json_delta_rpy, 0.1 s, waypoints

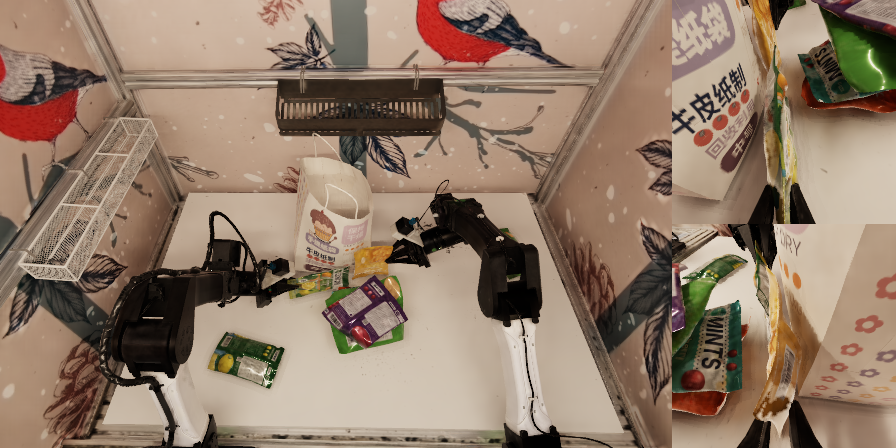R 456 -85 83, -15 89 -43, 99 17 -1, 15. L 384 159 69, 28 -84 -47, -96 -20 -21, 12. Camera -120 22 909, 64 3 -77, 2 -100 -2

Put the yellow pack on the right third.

{"right": {"position": {"x": 0.0, "y": 0.1, "z": 2.7}, "rotation": {"roll": 0.0, "pitch": 0.0, "yaw": -0.6}}, "left": {"position": {"x": -21.7, "y": 88.3, "z": 25.8}, "rotation": {"roll": -2.9, "pitch": -2.0, "yaw": 1.1}, "grip": 0.11}}
